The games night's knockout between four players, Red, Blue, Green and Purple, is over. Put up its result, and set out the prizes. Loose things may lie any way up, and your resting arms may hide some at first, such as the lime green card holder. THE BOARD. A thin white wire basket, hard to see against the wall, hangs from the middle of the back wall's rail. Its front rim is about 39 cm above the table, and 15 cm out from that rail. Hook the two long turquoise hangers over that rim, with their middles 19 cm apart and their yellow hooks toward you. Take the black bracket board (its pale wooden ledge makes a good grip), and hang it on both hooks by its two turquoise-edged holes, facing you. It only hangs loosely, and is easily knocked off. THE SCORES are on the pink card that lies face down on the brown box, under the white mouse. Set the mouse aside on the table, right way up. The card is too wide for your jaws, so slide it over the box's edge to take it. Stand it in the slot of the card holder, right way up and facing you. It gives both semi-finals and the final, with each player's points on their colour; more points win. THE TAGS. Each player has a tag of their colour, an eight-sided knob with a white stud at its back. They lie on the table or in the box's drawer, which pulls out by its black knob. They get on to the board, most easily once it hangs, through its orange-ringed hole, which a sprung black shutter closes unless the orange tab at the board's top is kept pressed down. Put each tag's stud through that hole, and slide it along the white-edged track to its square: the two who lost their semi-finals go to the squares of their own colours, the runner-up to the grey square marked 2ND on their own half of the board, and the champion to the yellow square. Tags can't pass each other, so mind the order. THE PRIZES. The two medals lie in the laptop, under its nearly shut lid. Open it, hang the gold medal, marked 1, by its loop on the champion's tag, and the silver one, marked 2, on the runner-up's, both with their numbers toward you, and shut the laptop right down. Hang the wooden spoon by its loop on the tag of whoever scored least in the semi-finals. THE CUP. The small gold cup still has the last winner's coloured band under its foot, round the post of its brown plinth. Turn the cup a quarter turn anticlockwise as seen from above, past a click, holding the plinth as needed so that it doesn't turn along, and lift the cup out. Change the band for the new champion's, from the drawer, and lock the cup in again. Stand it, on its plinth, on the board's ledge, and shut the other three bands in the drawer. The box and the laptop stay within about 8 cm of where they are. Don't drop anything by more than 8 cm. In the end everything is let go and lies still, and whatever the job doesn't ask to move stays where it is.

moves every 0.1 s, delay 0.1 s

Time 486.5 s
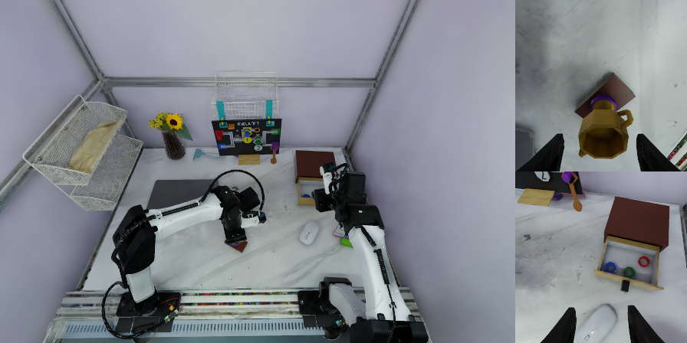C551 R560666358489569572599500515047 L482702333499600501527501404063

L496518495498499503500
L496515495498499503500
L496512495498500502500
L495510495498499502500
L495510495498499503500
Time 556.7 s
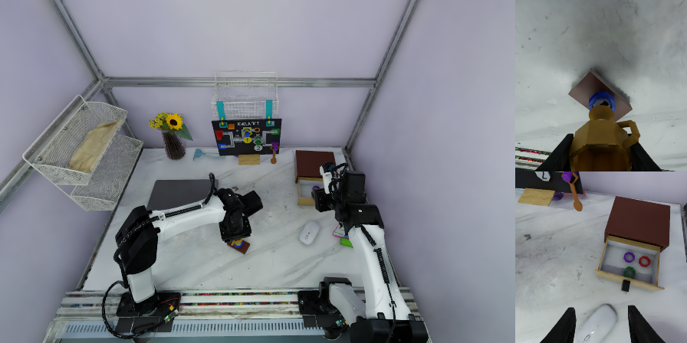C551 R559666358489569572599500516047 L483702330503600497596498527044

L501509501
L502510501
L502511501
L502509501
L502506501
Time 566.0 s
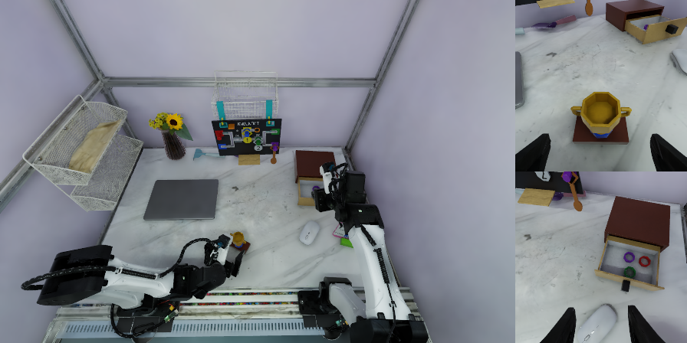C551 R559666358489569572599500516047 L480700323542544579588500453088

hold
hold
L504505508
L508508514
L511509517
L511503513
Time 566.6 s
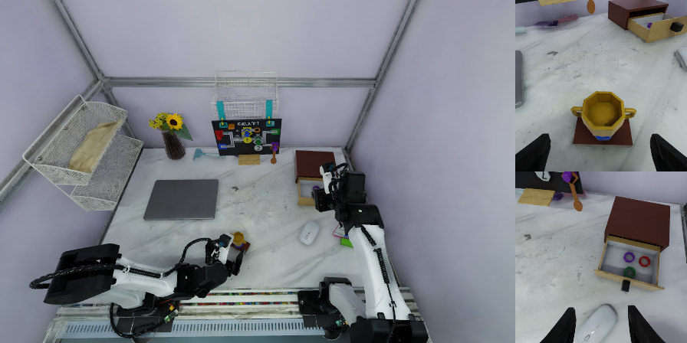C551 R559666358489569572599500516047 L480704326539546580589503455088

L514497510500504497500
L516495510501504497500
L515497510500504498500
L515498510500504498500
L516495509500504497500
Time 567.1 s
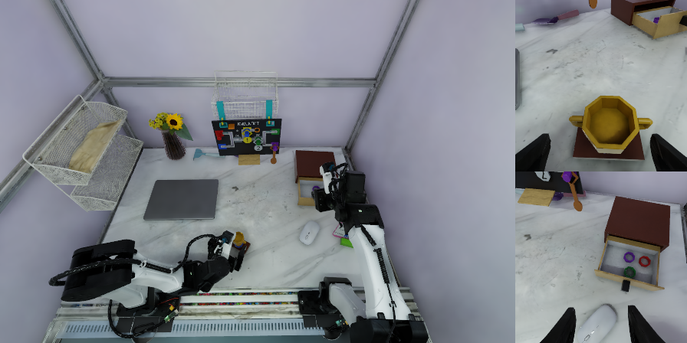C551 R559666358489569572599500516047 L481706329539546580589503454088

L516494510501503497500
L516495510501503497500
L514494508501503497500
L512493506500503498500
L511492503500503498500
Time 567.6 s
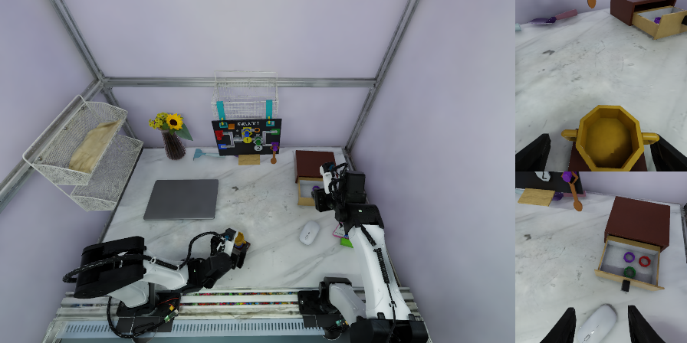C551 R559666358489569572599500516047 L483707332540545580589503454088

L511492503500503498500
L509493503500503498500
L509494503500503498500
L507494502
L505496501
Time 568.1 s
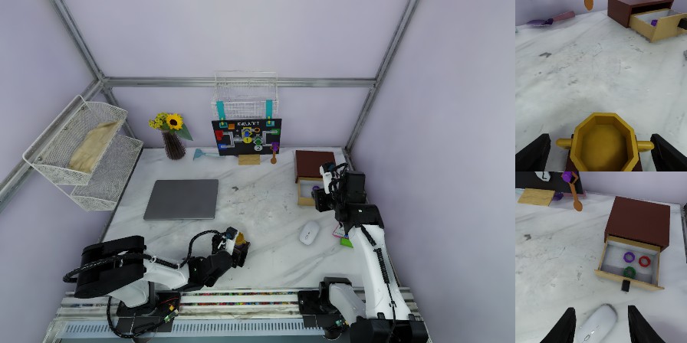C551 R559666358489569572599500516047 L484706332542545579588502453088

L503497500
L502498500
L501498501
hold
hold
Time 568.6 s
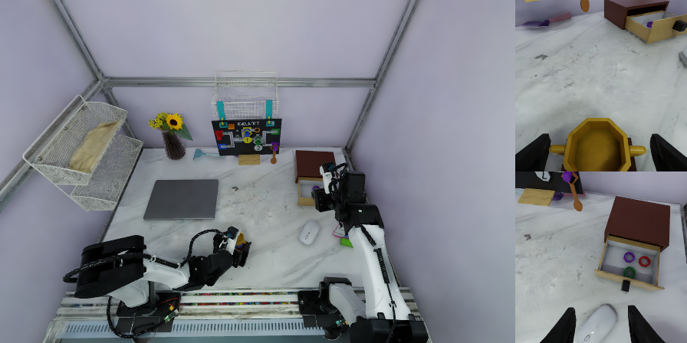C551 R559666358489569572599500516047 L485705332543545578587501451088

L499499500500499500460
L500500500500500500460
L499500500500500500460
L499500500500500500460
L499500500500500500460
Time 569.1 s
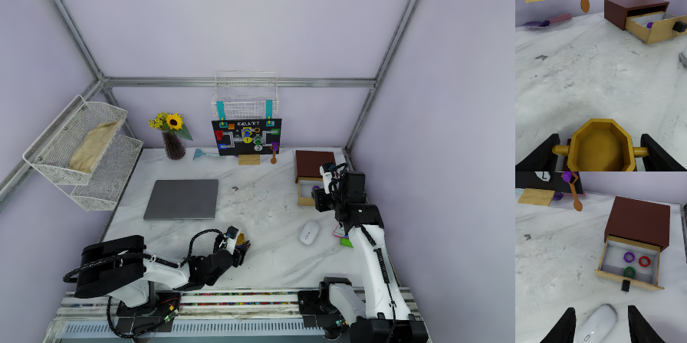C551 R559666358489569572599500516047 L485705332543545578587501451070

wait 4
L497490498499500503490
L495480497498501506490
L500458503499502504490
L506443510500503501490
L504451532500497501490
